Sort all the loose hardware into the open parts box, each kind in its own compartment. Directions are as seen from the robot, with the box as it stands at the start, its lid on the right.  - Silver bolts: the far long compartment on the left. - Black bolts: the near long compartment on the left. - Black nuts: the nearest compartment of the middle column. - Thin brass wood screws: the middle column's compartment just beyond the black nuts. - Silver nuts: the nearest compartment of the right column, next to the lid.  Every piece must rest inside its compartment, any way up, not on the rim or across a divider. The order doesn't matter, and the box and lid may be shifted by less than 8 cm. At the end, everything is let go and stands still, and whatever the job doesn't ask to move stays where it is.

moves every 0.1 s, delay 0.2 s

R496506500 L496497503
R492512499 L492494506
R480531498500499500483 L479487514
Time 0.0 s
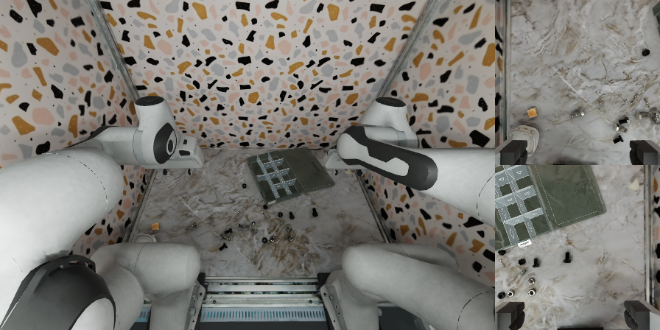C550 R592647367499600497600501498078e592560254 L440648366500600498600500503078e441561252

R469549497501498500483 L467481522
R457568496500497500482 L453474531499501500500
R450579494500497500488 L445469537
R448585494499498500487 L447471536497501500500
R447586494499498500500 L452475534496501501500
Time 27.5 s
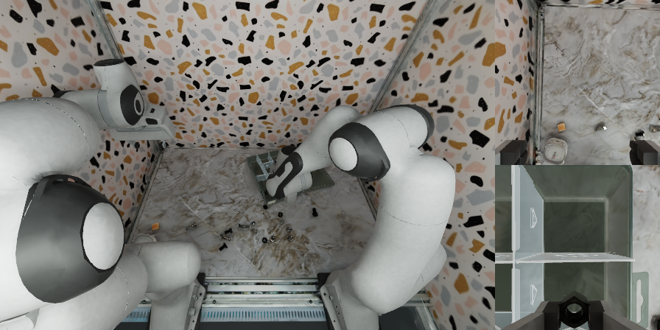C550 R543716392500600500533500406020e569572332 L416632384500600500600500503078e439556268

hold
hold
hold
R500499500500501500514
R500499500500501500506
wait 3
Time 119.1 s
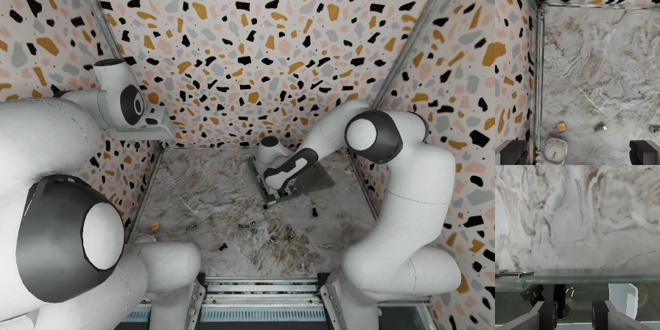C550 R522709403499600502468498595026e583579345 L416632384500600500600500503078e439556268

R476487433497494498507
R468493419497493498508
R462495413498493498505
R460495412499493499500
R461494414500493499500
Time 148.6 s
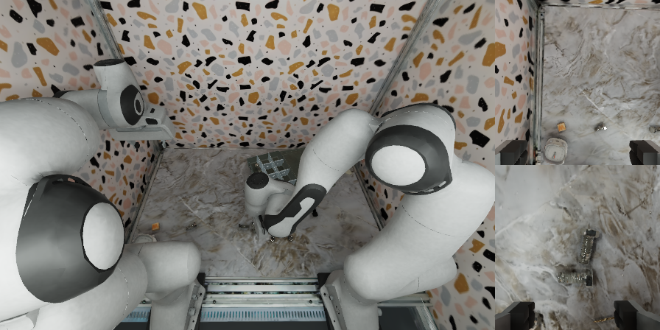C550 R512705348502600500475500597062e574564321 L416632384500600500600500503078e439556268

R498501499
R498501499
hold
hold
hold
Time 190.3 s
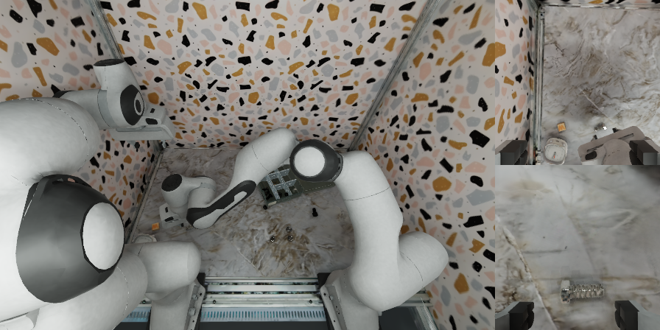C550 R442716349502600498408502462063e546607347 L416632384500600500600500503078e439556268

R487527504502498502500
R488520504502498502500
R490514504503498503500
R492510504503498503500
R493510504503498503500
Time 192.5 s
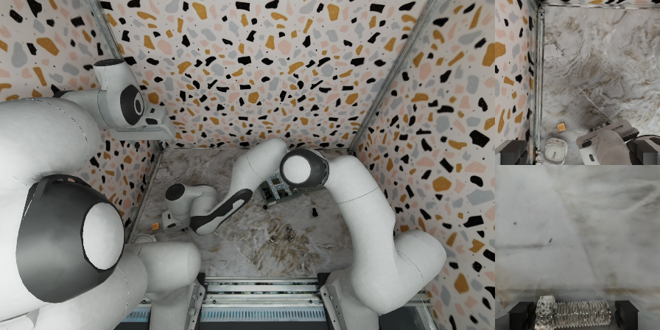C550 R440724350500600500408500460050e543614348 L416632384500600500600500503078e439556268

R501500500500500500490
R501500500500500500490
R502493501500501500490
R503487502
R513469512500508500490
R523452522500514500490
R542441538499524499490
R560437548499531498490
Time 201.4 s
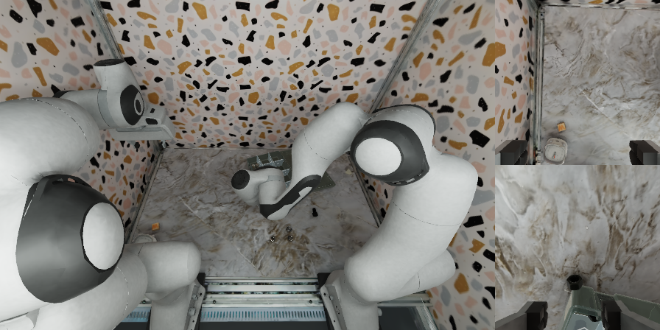C550 R519707370531592523439500579042e572570330 L416632384500600500600500503078e439556268

R510545513499497501500
R506538511
R502531509
R499521506
R498514504
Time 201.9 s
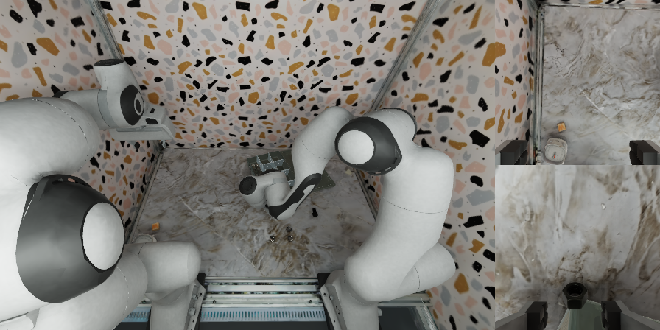C550 R525721374530593523435502576042e572577339 L416632384500600500600500503078e439556268

R498506501
R498502499
R498500500
R498499500
hold
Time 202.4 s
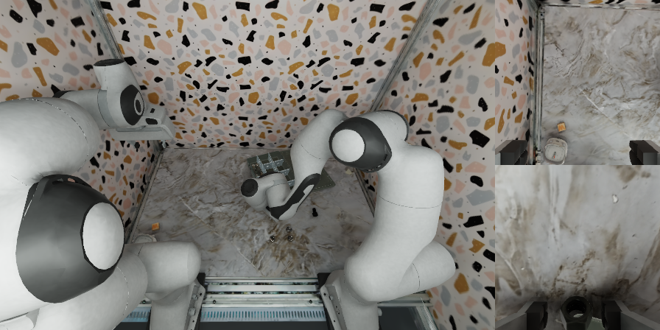C550 R525724374529593523435502576042e571579342 L416632384500600500600500503078e439556268

hold
R499500501501499501473
R499500501501499501473
R499499501501499501490
R500499500501500500493
R500499500501500500493
R500499500501500500493
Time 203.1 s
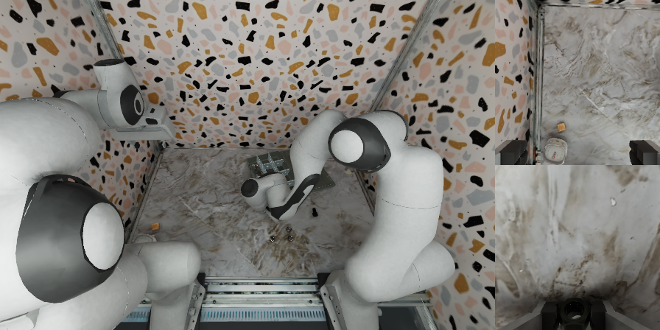C550 R525724374529593523435501576023e571579341 L416632384500600500600500503078e439556268

R498493498
R497486497
R495468495
R494451493
R505441499498504502490
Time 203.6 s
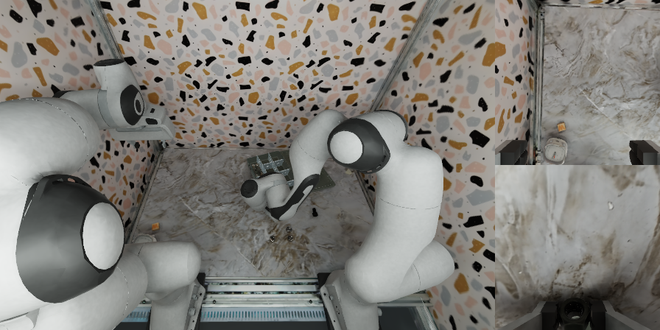C550 R523721374528593524435500576023e572576338 L416632384500600500600500503078e439556268

R519437507495506504490
R545450523491514510490
R563465536487520516490
R571481541486523520490
R569492540486523522490
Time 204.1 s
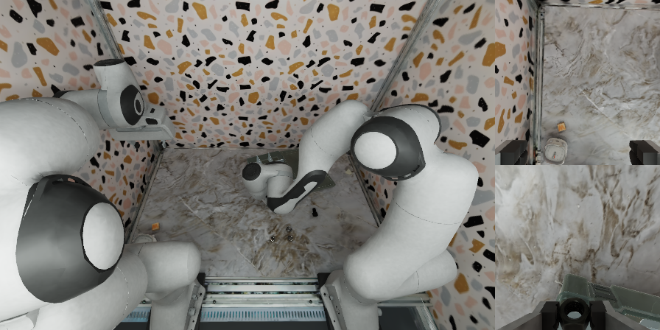C550 R528705380521596515445499584023e579568330 L416632384500600500600500503078e439556268

R551498528490517518490
R533499517492512514490
R511502504495506509490
R498504496496502506490
R493513493497500504490
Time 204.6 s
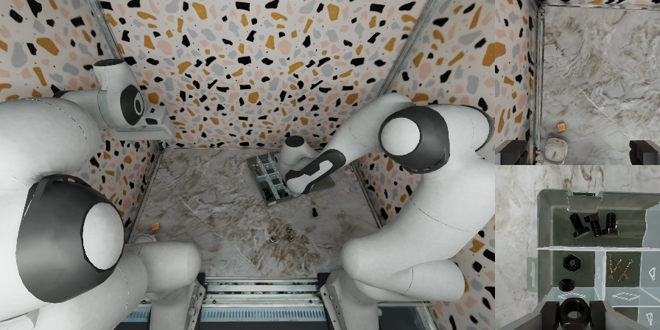C550 R550702394504600502467499594023e592566330 L416632384500600500600500503078e439556268

R494521493497500503490
R496529495497500503490
R498534496
R498530499
R497524501
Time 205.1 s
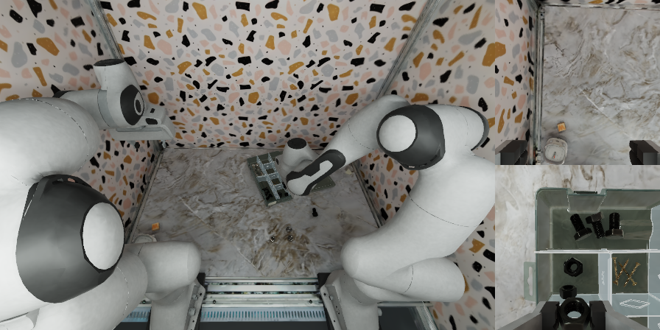C550 R549708392501600501467500594023e593569334 L416632384500600500600500503078e439556268

R496515504
R496508505
R496504505
R497502504
R498502502
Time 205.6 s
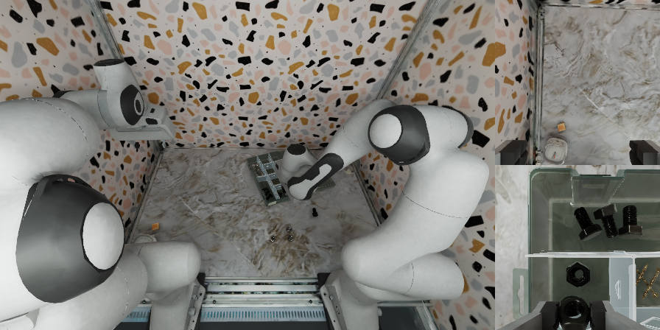C550 R549714391500600499467501594023e593573339 L416632384500600500600500503078e439556268

R500502499
R500502498
R500502498
R500501498
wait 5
R500501499500500500514 L506504498
R500500499500500500505 L513508495
R501493499 L531520487500501500492
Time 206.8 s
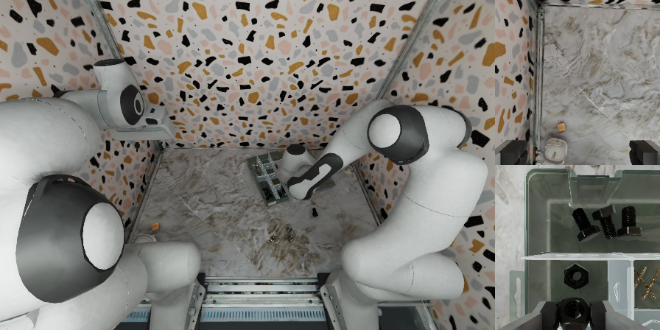C550 R548714391500600499467500594024e593573339 L416632384500600500600500503078e439556268

R501486498500500500495 L549531480500502500492
R509467501500500500506 L566541474501502500492
R517448503 L574547470503502501495
R542431508 L577551468504502501488
R565421511500499497500 L577552466504502500500
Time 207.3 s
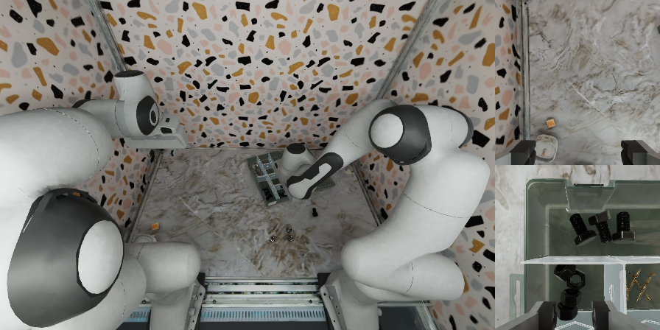C550 R548707393497600500468499595027e594569332 L435643377500600496600500498056e440557264

R585418512500499495500 L575552466504501500487
R596420511499498495500 L574551466504501500500
R598422510499498495500 L573551467504501500489
R595423510498497496500 L573551468504501500500
R590423512498497497500 L573552469503501500500
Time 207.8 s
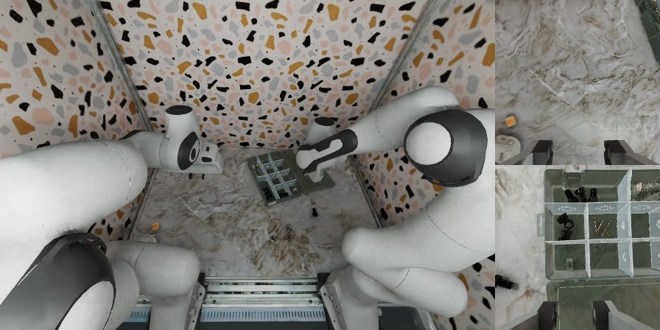C550 R579679403499600501469498595027e594558312 L464661364500600497600500494037e440557262

R586423515498498499500 L573553470502501500500
R577430515498498501500 L574555471501501500500
R568437515497498503500 L576556472501501499500
R547455511497497504500 L577557472500501499500
R530469509497497504500 L578558472499501499500
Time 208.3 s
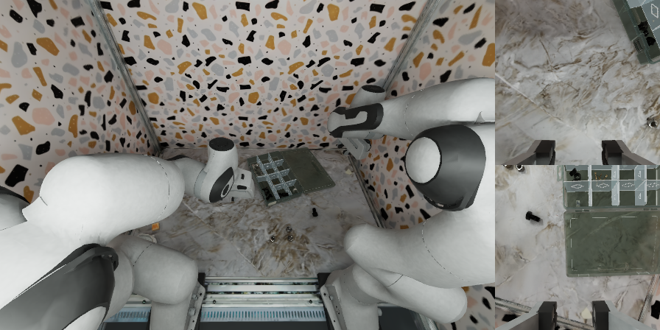C550 R613653410504600502469499595027e590555301 L491678351499600501599502490035e445556272

R511485504497497504500 L581558472498501498500
R500494502497497504500 L583558473498502498500
R495499499497497504500 L579554476497501497500
R495499498497497503500 L573551478496500496500
R495499498497497503500 L558541484495499495500
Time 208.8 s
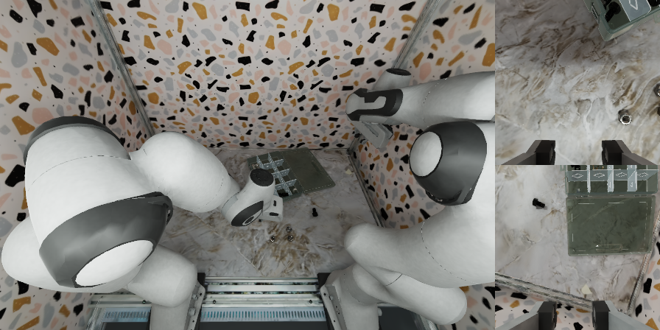C550 R619647412503600502469499595027e592555301 L517695340496600504599504486035e457557295

R495498498497497503500 L544533488496499496500
R495498499498498503500 L527522494497499497500
R496499500499499503500 L516514498498499497500
R498499501 L509508499
L506505500
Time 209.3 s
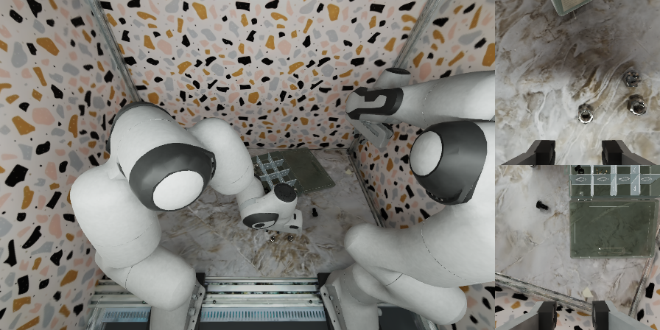C550 R618647412501600500467500594027e592555302 L529703336498600500599502486035e465561312

L505504499
L506504499
L504504498
L503504498
L502503499
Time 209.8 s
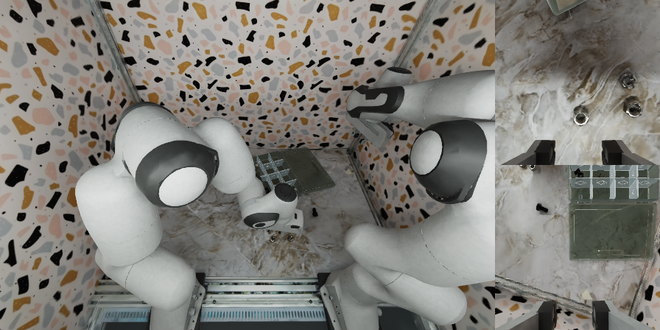C550 R618647412499600500467500594027e592555302 L530704336500600500599500486035e465562313

hold
hold
hold
hold
hold
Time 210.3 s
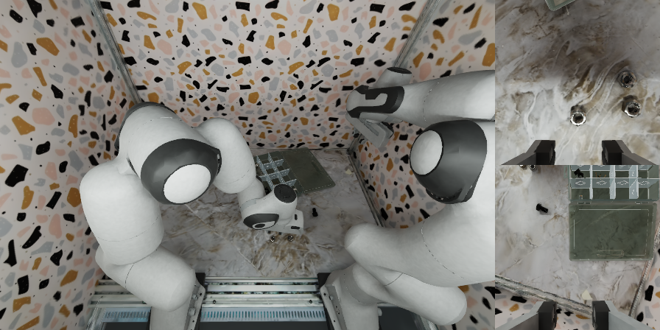C550 R618647412499600500467500594027e592555302 L530705336501600499599499486035e467564315

hold
L502505501
L505511502
L506525502
L506536501
L505543499
L504545499
L504538499
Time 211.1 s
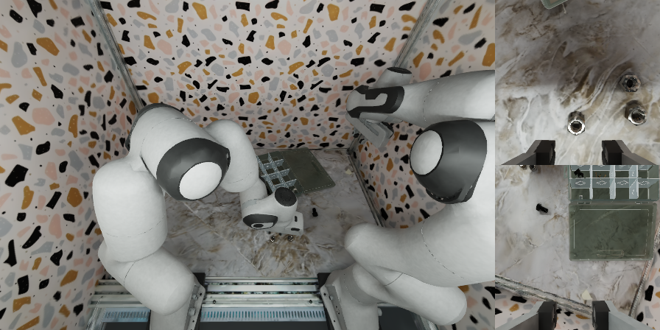C550 R618647412499600500467500594027e592555302 L531713336500600501599500486035e472568319

L504531500
L503520500
L502513500
L501505500
L499500499
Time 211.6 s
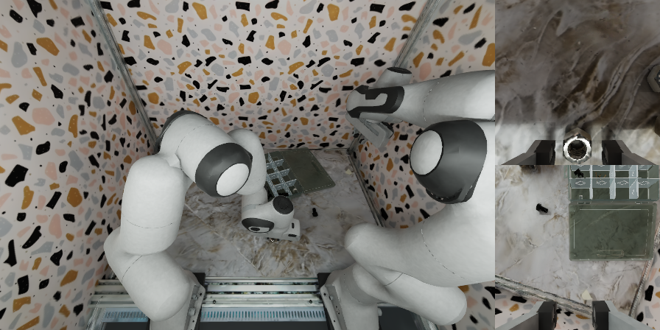C550 R618647412499600500467500594027e592555302 L530724336499600499599500486035e480574324

hold
L500498499
L500498499
L500498499
L500498499
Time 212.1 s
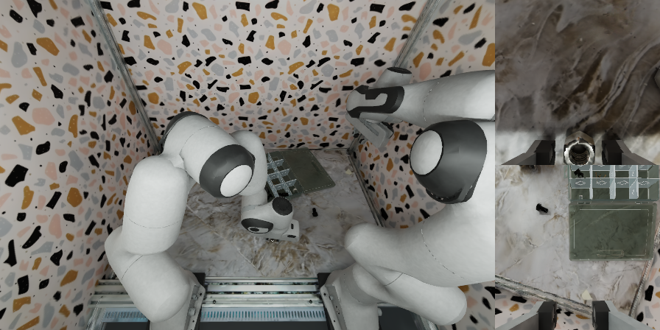C550 R618647412499600500467500594027e592555302 L530724336500600499599500486035e481575324

L500498499
L500498499
L500498499
L499498499
L499498499
L499498499
L499498499
hold
L500498500
L500498500
hold
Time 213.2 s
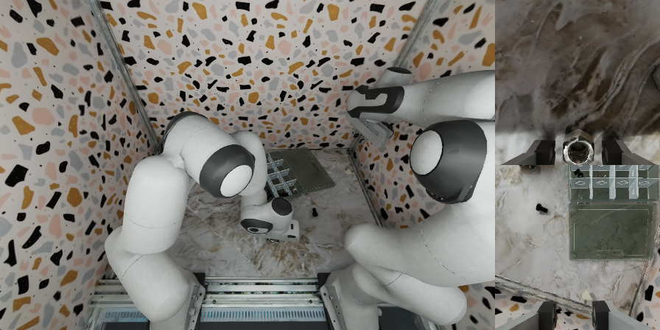C550 R618647412500600500467500594027e592555302 L530724335500600499599499486035e481575324

hold
hold
L500500500500501501479
L500500500500501501479
L500500500500501501491
L500500500500501501493
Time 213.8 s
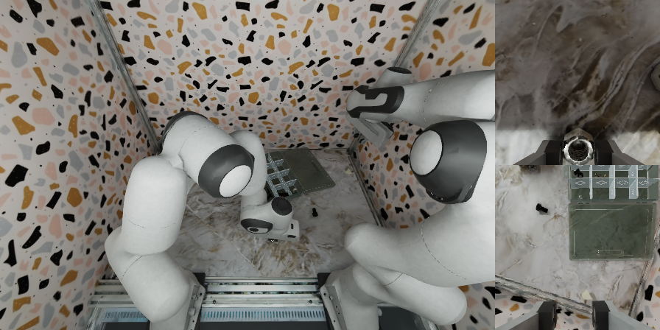C550 R618647412500600500467500594027e592555302 L530723335501600500599499486021e480575324

L500500500500501501493
L500500500500501501493
L500494502
L501488503500502501490
L507470516500509500490
L512455530500514500490
L521448553500524500490
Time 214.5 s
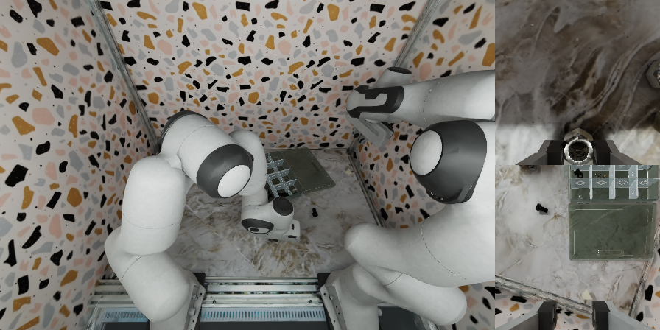C550 R618647412500600500467500594027e592555302 L531721335500600500598500483021e478573324

L527447571501532500490
L534461581500538500490
L539476584498541500490
L543492583497542500490
L547505583495543500504
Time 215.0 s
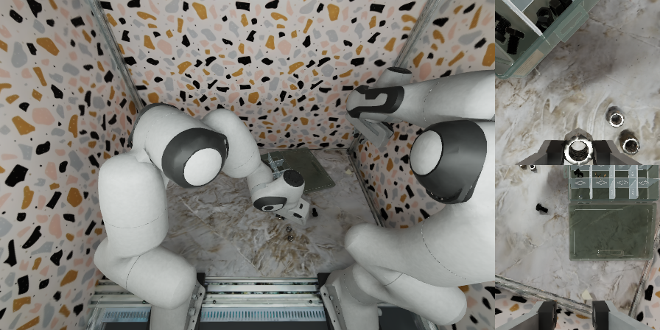C550 R618647412500600500467500594027e592555302 L540702359499600504583503445021e468570326

L547513579494541499500
L546517578494539499500
L538518565495531499500
L532516554496524499500
L522516536497515499500
